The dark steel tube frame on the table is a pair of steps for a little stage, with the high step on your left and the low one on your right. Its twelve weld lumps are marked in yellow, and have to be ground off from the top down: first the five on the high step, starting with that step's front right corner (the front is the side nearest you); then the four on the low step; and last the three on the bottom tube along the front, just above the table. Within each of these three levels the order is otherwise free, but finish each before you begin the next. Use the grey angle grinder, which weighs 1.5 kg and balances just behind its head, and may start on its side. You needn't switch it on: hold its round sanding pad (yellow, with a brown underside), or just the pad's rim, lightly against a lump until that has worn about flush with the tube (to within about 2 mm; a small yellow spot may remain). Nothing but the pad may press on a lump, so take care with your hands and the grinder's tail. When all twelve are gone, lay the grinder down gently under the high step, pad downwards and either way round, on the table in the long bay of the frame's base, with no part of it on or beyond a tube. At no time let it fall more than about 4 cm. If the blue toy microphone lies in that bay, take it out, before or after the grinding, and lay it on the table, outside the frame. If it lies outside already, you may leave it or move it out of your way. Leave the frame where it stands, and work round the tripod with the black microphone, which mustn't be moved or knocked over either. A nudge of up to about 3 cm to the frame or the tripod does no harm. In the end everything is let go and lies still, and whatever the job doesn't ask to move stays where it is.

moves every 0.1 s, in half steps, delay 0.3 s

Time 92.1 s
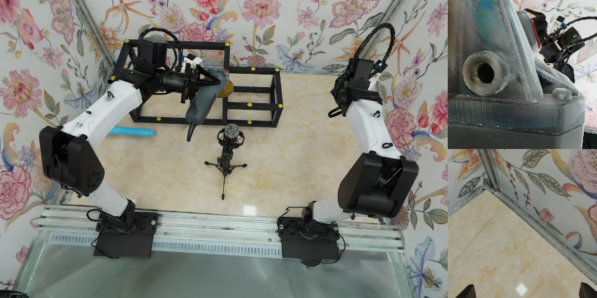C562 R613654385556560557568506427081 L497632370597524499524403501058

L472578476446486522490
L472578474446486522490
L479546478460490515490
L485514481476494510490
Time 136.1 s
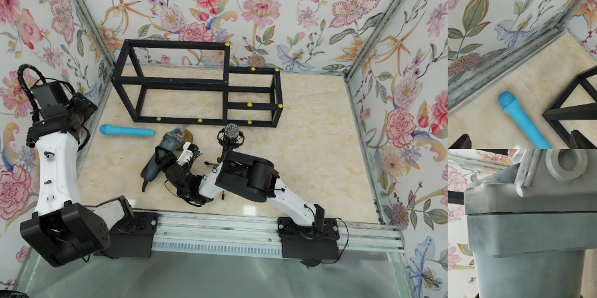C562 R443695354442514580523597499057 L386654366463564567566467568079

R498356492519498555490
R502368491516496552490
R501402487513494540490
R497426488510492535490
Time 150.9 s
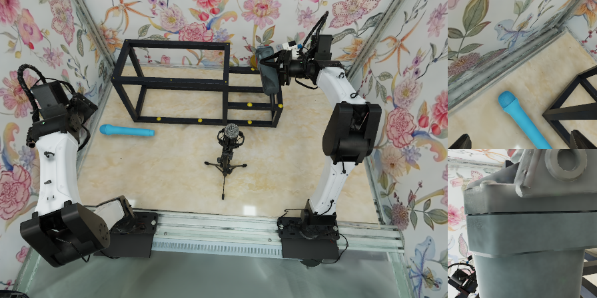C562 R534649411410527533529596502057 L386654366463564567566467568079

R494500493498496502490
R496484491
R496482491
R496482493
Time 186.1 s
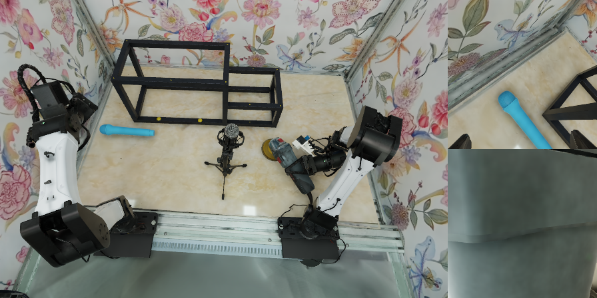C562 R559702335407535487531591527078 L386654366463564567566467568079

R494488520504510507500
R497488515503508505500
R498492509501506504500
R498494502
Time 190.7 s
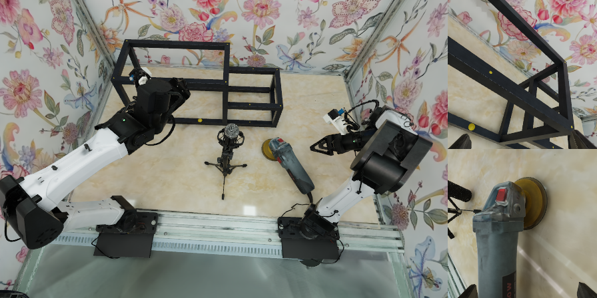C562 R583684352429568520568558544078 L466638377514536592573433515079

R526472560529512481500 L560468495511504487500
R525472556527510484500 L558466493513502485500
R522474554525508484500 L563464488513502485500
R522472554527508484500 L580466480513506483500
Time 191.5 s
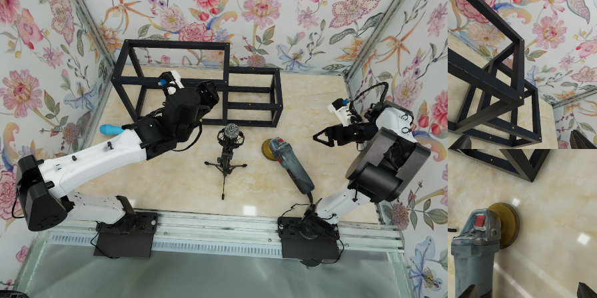C562 R587679361441573536579541546078 L489634372527526593567426501079

R511480532518502490500 L559478481507504486500
R511482530517502492500 L555480480507504486500
R510486528515502493500 L558480475507504484500
R510486528513502493500 L574484465506506482500
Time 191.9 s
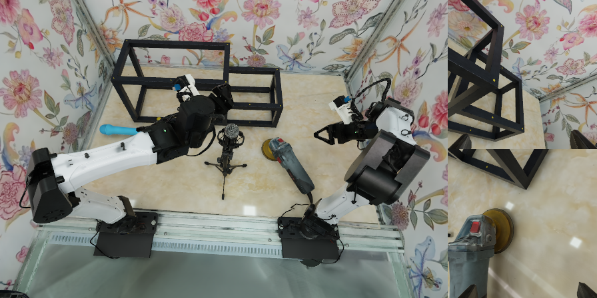C562 R588678363444573540580537547078 L500632367533521592564423495079

R510486526513502493500 L559488472505504487500
R510486526513502493500 L555494471503504487500
R510488524513502493500 L554496467503504485500
R508488519511500495500 L568500456502506483500
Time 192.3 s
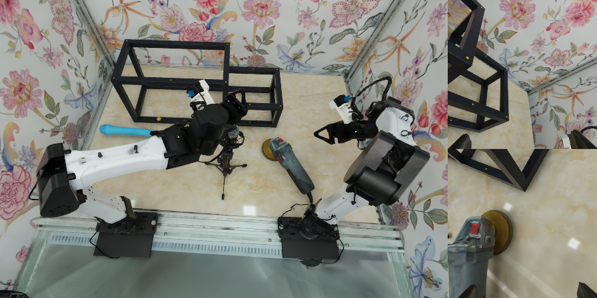C562 R588677363444573540581536547078 L510632362539518591560420490079

R505492513508500498500 L554502467501504487500
R501496506 L550510468499502488500
L550514468499502488500
L560522458499504486500
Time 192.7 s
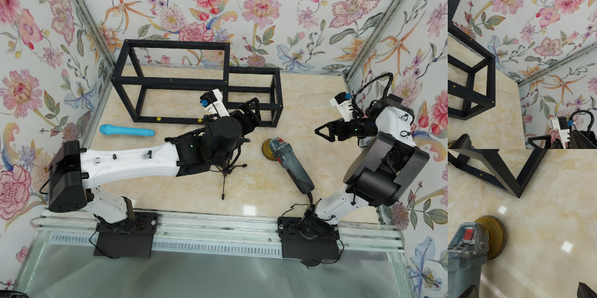C562 R589676366447572544582531548078 L520634355544515589556418486079

L550520466497504488500
L546526469498504490500
L545528472497502488500
L555540463495504489500
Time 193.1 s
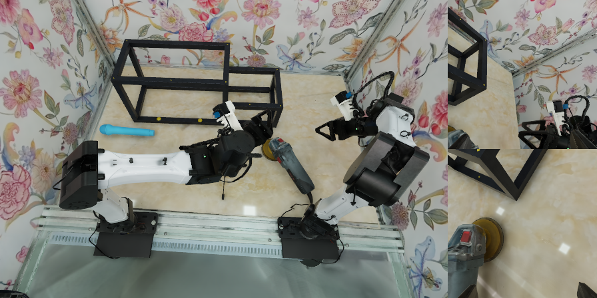C562 R590676367447572545582530548078 L528639349548515587553417485079

L546534469496504491500
R500504498 L543538472496502491500
R500504498 L543536472495502489500
R500504498 L550548466493504489500
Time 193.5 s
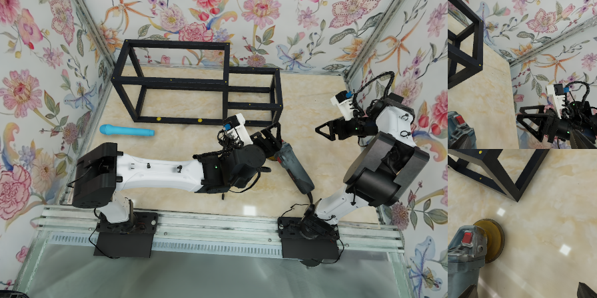C562 R589675367447571546582530549078 L536646343551516584551415485079

R500504498 L541542472494502491500
R500504498 L539544475493502489500
R500504498 L539546475493502487500
R500504498 L546556469493504485500
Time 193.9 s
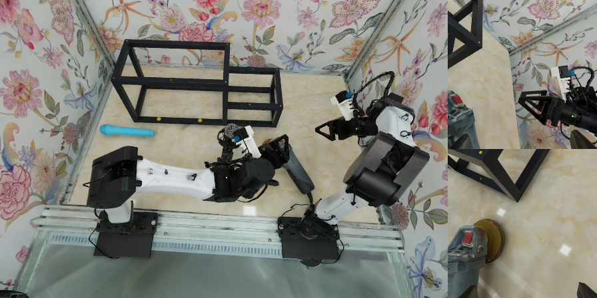C562 R589675367447571546582530549078 L542654338554517582549414485079

R500504498 L536546476493502489500
R500502498 L534550478493502485500
R500502498 L535550482490502482500
R500502498 L540564479489504480500
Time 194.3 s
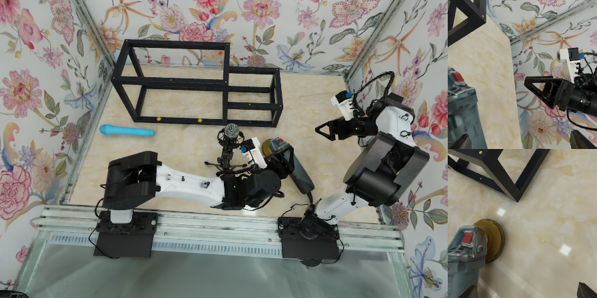C562 R589675367447571546582530549078 L548663334557518580547412487079

L533552480490504484500
L530556487489504480500
L527556494487504476500
L528566498486504474500
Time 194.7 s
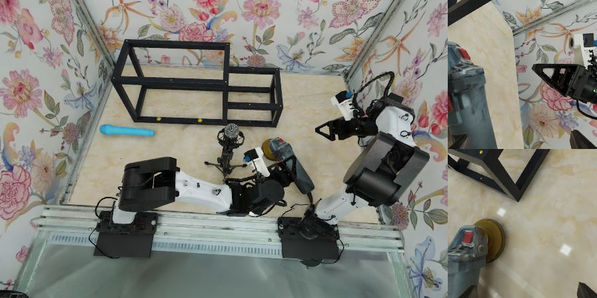C562 R589675367447571545582531549078 L552673331559519579542410490079

L522564499487504480500
L517552504487502480500
L512538508489500478500
L510534508489498480500
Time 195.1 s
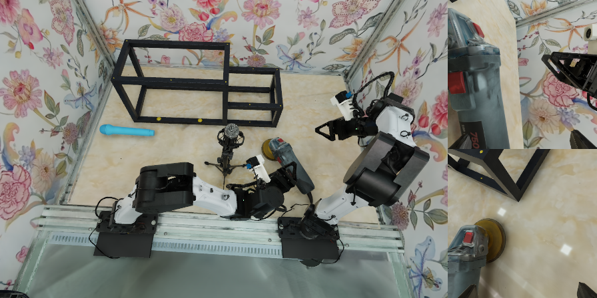C562 R589675367446571545582531548078 L555682330561518577534406494079

L507536511492498483500
L505528513493498487500
L503524512496498491500
L502522508497498495500
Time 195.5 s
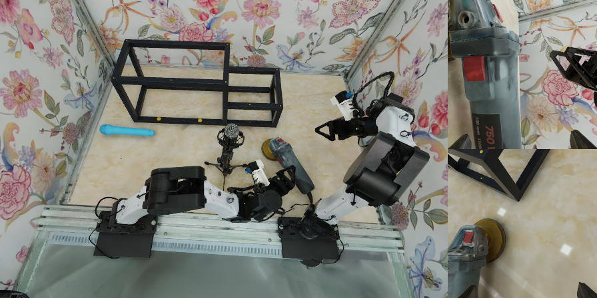C562 R589675367446571545582531548078 L557688329563516576526404499079

L499526506
L499530506
L497530505
L497526505
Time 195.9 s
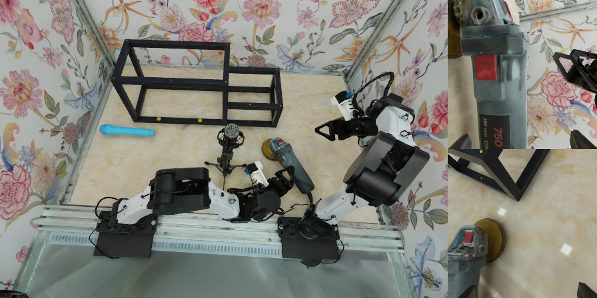C562 R589675367446571545582531548078 L557690330563515576522403500079

L497522505
L497520505
L497520505
L497522505
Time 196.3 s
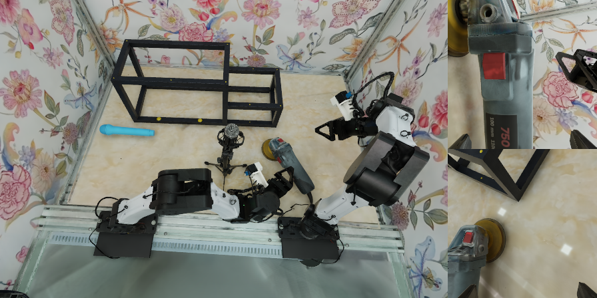C562 R589675367446571545582531548078 L557692330563514576521402501079

L497522505
L497520505
L497510505
L499502504
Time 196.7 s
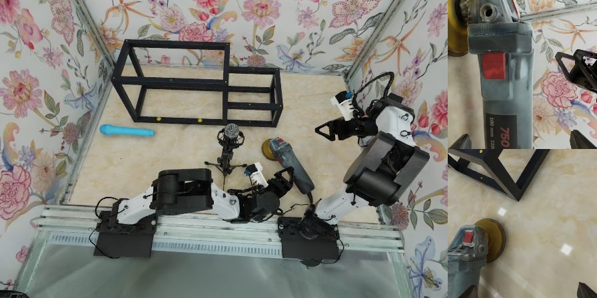C562 R589675367446571545582531548078 L557693330563514576521402501079

L499500504
hold
hold
hold
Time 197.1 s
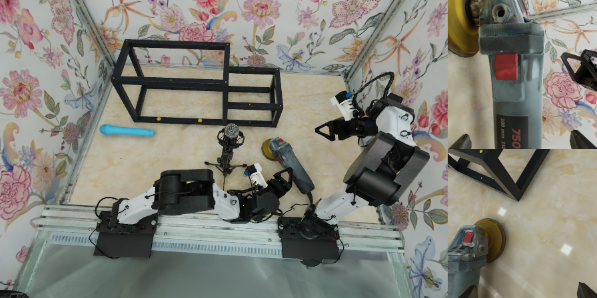C562 R589675367446571545582531548078 L557695330563515576522402501079

hold
L510504510498502500495
L519508522500504502495
L529510537
L534510544500506502500
L536506543502506500500
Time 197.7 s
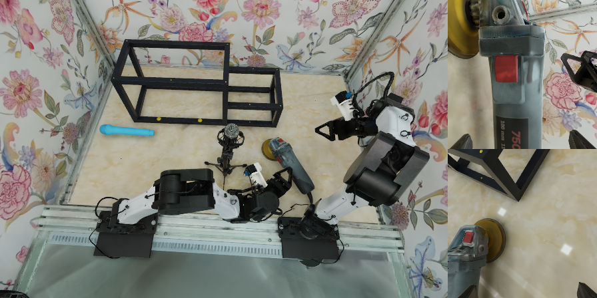C562 R589675367446571545582531548078 L557695331563515576522402502075

L537504539502508500500
L534504533504508501500
L529504528504506501500
L526502523504506501500
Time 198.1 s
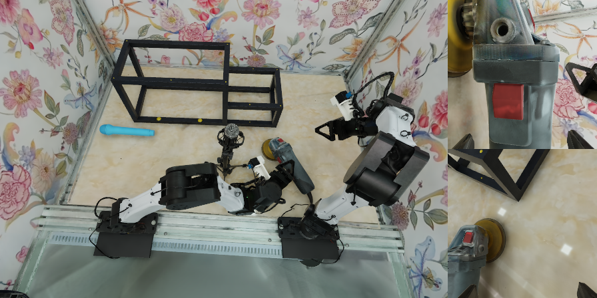C562 R589675367446571545582531548078 L561696339563515576520402503074

L522500518504506499500
L517496513504504499500
L514496509
L511496504
